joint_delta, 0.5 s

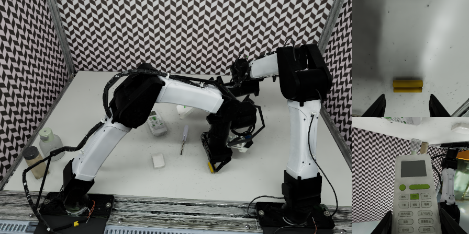R joints 14 116 79 -40 -80 90, 333 -40 162, -23 96 -17, -94 -26 -22, 55. L joints -67 129 104 -66 0 6, 164 -90 35, -2 3 -100, -96 -27 1, 54. Camera -393 4 707, 75 4 -66, 5 -100 0

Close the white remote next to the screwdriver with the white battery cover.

R500500500500500500458 L548350314549499551501
